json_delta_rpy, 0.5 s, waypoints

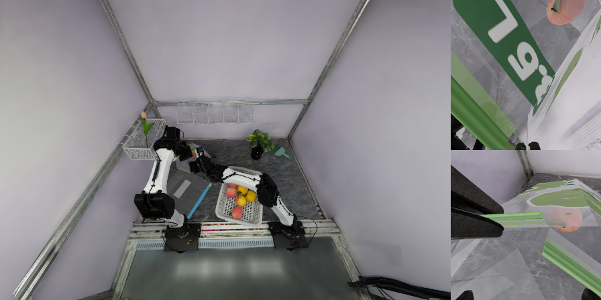R 355 248 205, 67 62 -41, 53 -79 -32, 79. L 378 271 267, 48 -25 -84, 86 34 39, 1. Camera -115 66 884, 64 -2 -77, -2 -100 0

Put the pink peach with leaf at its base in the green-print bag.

{"right": {"position": {"x": -38.1, "y": -60.0, "z": 41.7}, "rotation": {"roll": 0.0, "pitch": 0.0, "yaw": 0.2}}, "left": {"rotation": {"roll": 0.0, "pitch": 0.2, "yaw": 0.0}, "grip": 0.00}}
